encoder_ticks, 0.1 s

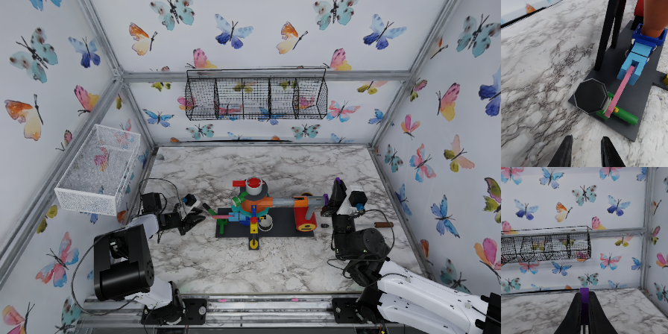R joints 48 49 22 49 49 -13, 269 -195 328, 97 -5 23, -4 -100 -6, 9. L joints 16 88 38 -16 57 62, 304 249 83, 44 -75 -50, -86 -51 1, 29. Camera -114 60 881, 63 0 -77, -1 -100 0
2599,2609,2299,2602,2605,1896,9,2235,3050,2476,1867,2700,2751,29

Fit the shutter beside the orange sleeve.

2614,2616,2293,2664,2575,1846,0,2235,3050,2476,1867,2700,2751,29
